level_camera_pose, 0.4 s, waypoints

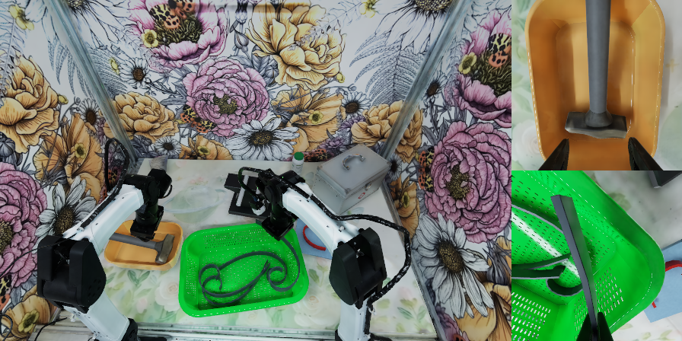R 69 733 411, 1 100 1, 69 -1 72, 4. L -354 745 428, -29 96 2, 9 0 100, 51. Camera 877, 0 73 68, 100 1 0
R517683353501600501569499572004 L412686357471596502509500600051

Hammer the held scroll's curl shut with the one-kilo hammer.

R496682351498600502504498600000 L412686357471596502509501600052
